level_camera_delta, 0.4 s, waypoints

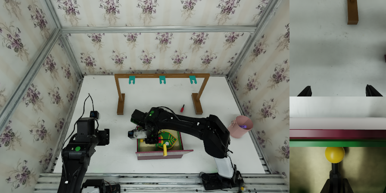R 29 814 336, -3 100 2, -4 -2 100, 16. L -220 709 327, 0 77 63, 100 0 1, 70. Camera 891, 0 79 61, 100 0 0

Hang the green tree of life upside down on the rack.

R500485500499500500484 L500500500500500500499
